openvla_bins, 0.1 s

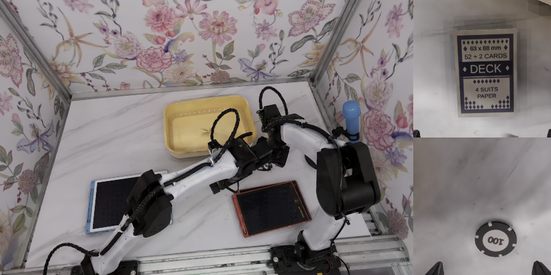R 220 80 895, 3 47 88, 90 37 -22, 63. L 59 133 833, -15 28 95, 87 -43 27, 92. Camera 847, -2 -55 -84

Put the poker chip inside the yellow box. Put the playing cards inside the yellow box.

128 128 128 128 128 128 174 128 128 128 128 128 128 253
